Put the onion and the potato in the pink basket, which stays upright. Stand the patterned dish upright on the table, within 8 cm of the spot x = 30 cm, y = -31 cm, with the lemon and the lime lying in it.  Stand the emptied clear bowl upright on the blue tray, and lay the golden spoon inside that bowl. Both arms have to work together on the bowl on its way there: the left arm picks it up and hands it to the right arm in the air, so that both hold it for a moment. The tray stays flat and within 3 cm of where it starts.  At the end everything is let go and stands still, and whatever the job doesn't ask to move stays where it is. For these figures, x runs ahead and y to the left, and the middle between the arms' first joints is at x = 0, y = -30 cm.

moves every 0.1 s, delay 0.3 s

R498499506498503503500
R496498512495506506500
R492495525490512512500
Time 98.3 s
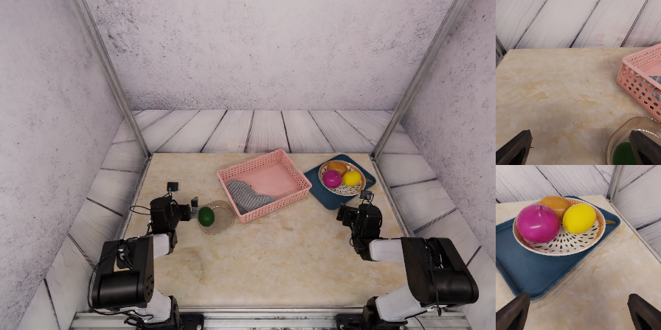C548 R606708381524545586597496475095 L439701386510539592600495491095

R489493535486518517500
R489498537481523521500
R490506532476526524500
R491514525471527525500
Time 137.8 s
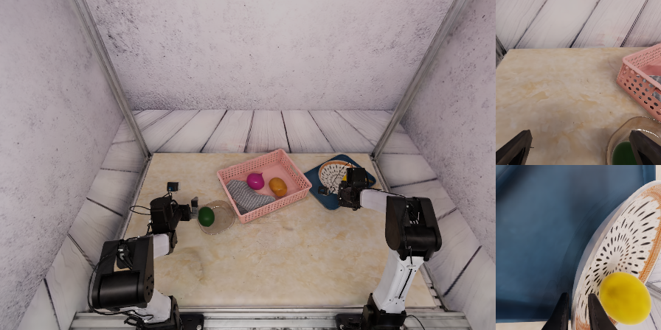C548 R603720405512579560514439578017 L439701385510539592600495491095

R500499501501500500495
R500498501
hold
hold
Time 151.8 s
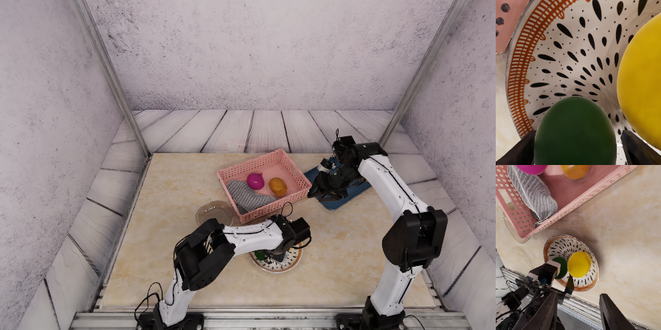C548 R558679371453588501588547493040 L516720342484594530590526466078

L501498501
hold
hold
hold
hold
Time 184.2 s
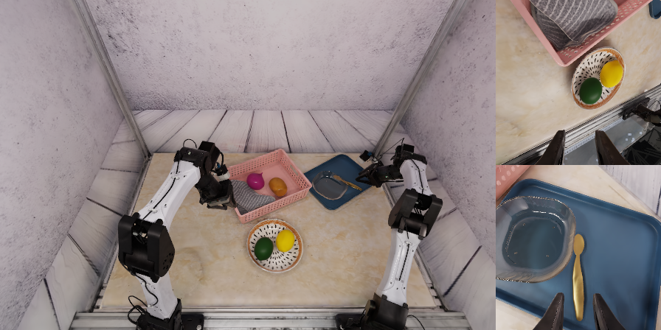C548 R622711420448574541560498580028 L486678360547588497588453494028

R499520498497500501500
R499520497496500501500
R499516499497500501500
R499514499
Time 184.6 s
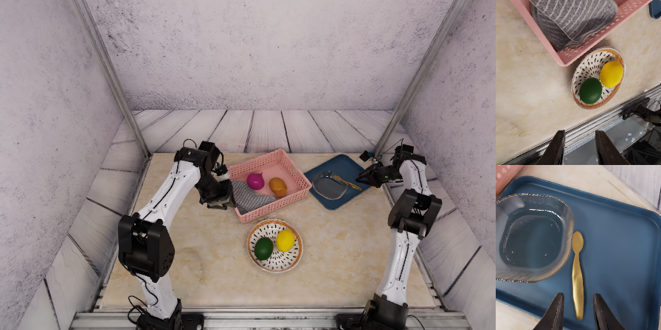C548 R622713420448575541562500579028 L486678360547588497588453494028

R499508500
hold
hold
hold
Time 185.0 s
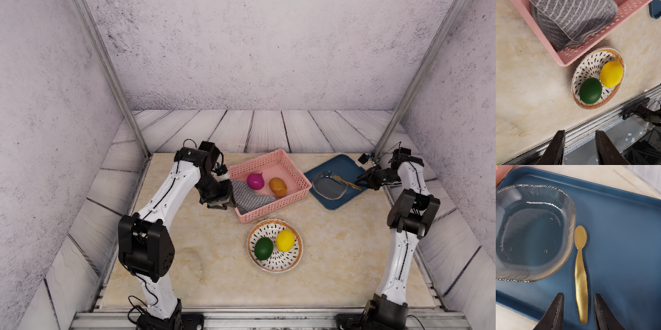C548 R622717419448576539562503579028 L486678360547588497588453494028

hold
R497506503501500501500
R496514505502499502500
R494519507502499503500
R492519508502499503500
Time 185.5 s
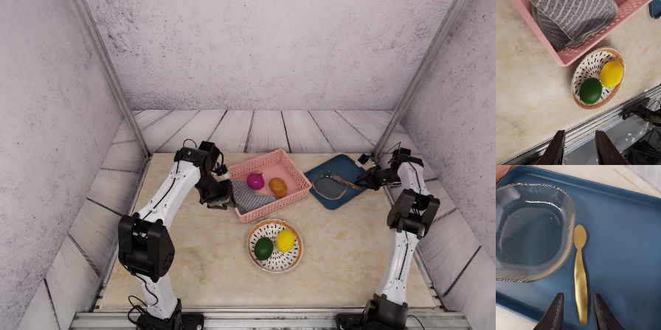C548 R622717420448576539562502579028 L486678360547588497588453494028

R490518508502499503500
R488516507502499503500
R490512505502499503500
R492510502502499503500
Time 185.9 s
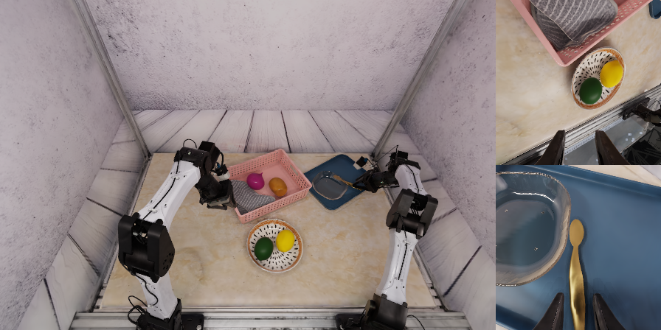C548 R622723421448576539562502578028 L486678360547588497588453494028

R495506501502499503500
R496506499
R498506497499500500495
R498506497498500499495
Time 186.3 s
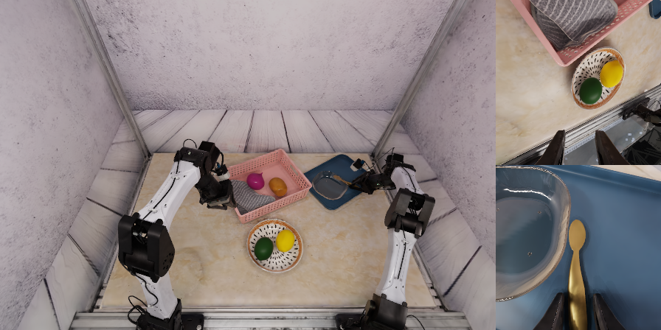C548 R620726422446574541562502579028 L486678360547588497588453494028

R499506496498500499495
R500506496498500498495
R501506496498500497495
R501506497498500497495
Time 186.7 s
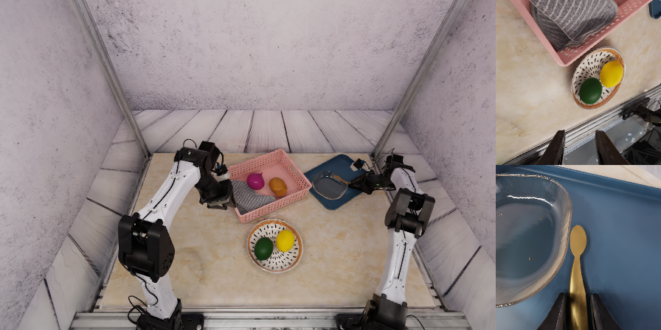C548 R619726423444571542561502579023 L486678360547588497588453494028

R501505497498500497495
R502505497498500497495
R502505497498500497495
R502505497498500497495
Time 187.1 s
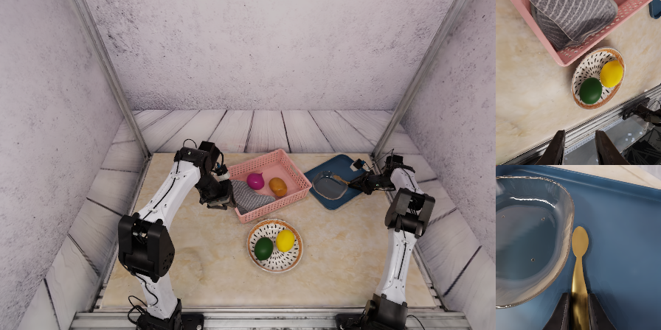C548 R618726423443570542561503579017 L486678360547588497588453494028

R502505497498500497495
R502505497498500497508
R502505497498500497500
R502505497498500497500
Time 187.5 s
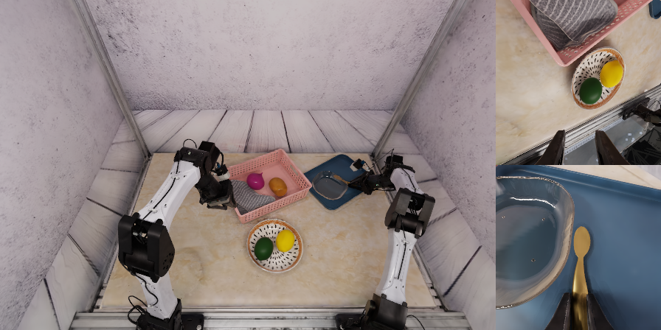C548 R618726423443570542561503579015 L486678360547588497588453494028

R502505497498500497500
R502505497498500497500
R502505497498500497500
R502505497498500497500
R502505497498500497500
R502502498498500498500
R501499499
R501496500499500499500
R500493502500500500500
R501494502
R501494502
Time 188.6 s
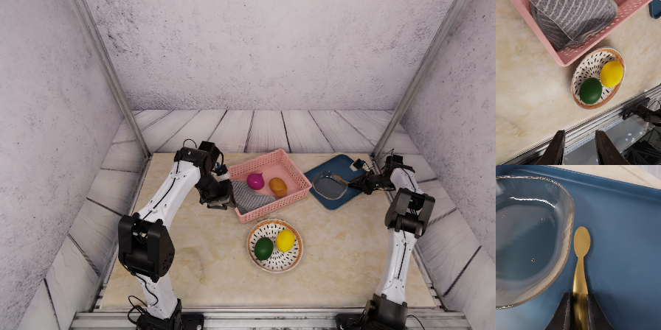C548 R618726423443571541561502579015 L486678360547588497588453494028

R500494502
R500494502
R500494502
R499494502
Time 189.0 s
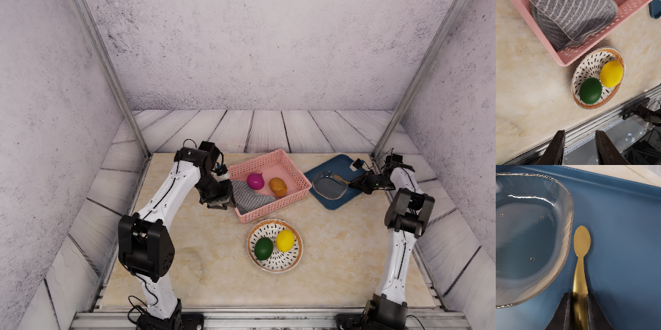C548 R619726422444572541561502579015 L486678360547588497588453494028

R499495502
R499495502
R499495502
R499496501
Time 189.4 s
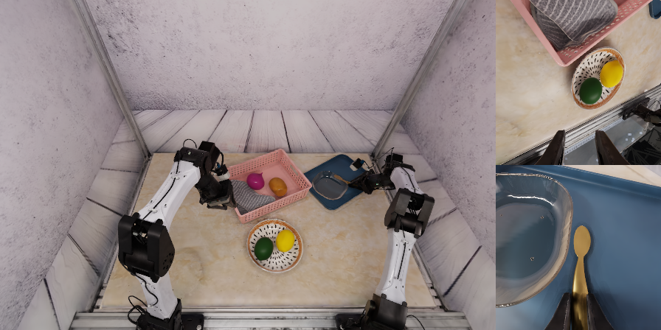C548 R619726423445573541561503579015 L486678360547588497588453494028

R498498500
R499498500
hold
hold
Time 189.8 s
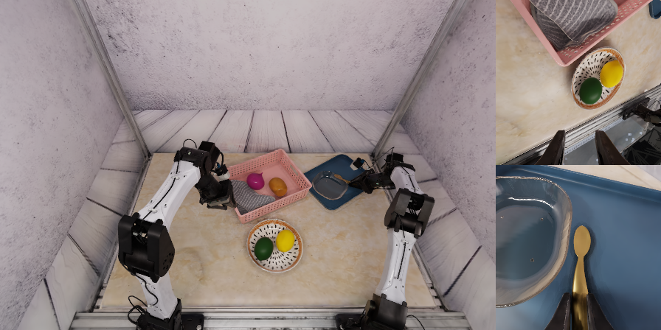C548 R619725423444572541561502579015 L486678360547588497588453494028

hold
hold
hold
R500497500500503500500
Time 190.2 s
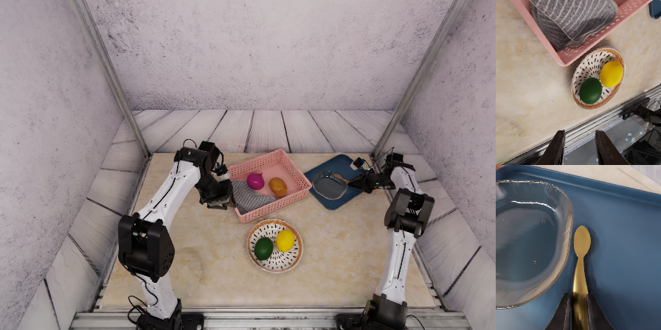C548 R618725423443571541561503579015 L486678360547588497588453494028

R501494500500505500500
R502483502500510499500
R505472505501515497500
R507461505501519496500
R508451509503522495500
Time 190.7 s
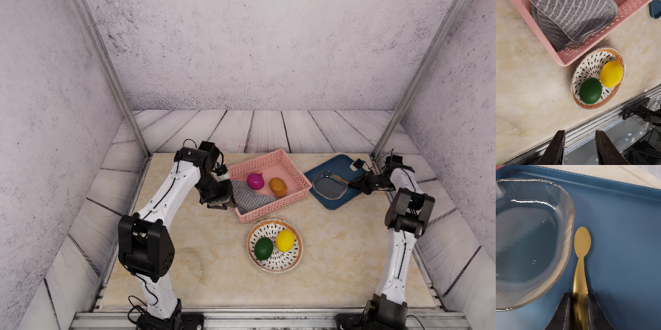C548 R618726422442570542562505578015 L486678360547588497588453494028

R502447511505525494500
R496450510506526494500
R483461507506527494500
R475471507507528494500
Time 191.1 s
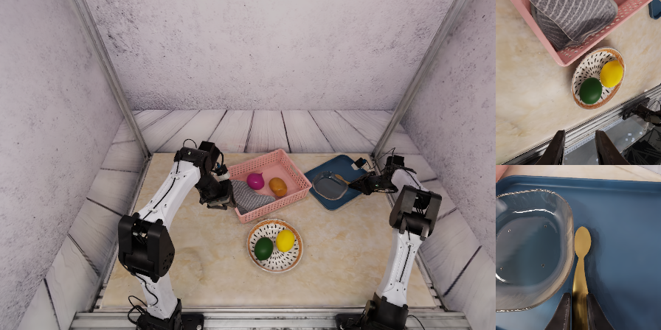C548 R617720419450572548576510564015 L486678360547588497588453494028

R470477505507528494500
R470477507508529494500
R477473510510529494500
R482471511512529494500
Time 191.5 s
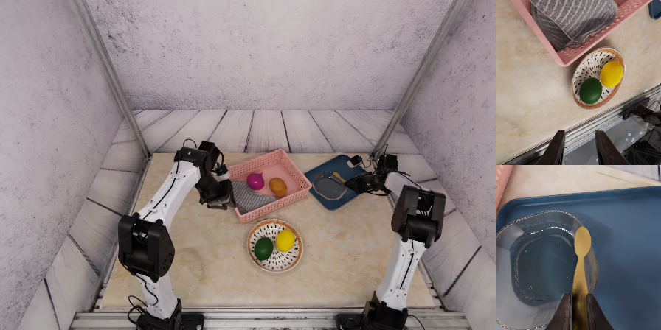C548 R605717414463576554588510547015 L486678360547588497588453494028

R490474512512526495500
R494479512512523495500
R502487514511518496500
R507493514511514496500
